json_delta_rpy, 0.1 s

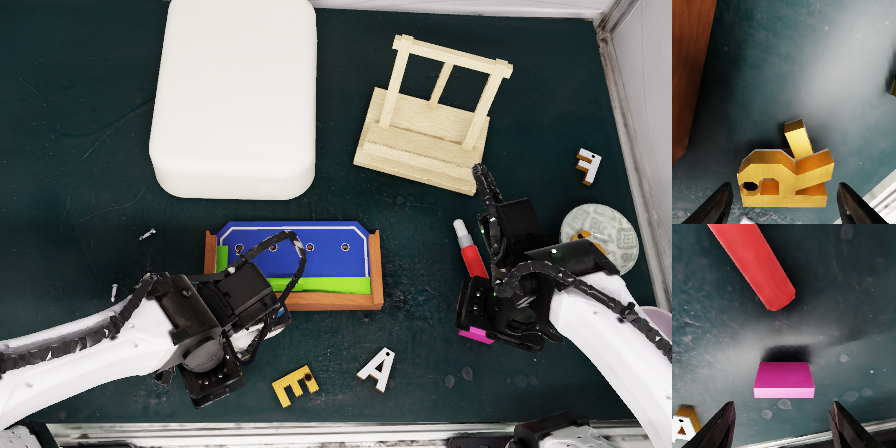R 175 -262 61, 0 0 -100, -32 -95 0, 67. L 139 115 29, 1 0 -100, -91 -42 -1, 75. Camera -5 5 860, 38 -7 -92, -3 -100 7

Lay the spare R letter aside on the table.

{"left": {"position": {"x": -0.1, "y": -0.6, "z": -0.1}, "grip": 0.81}}
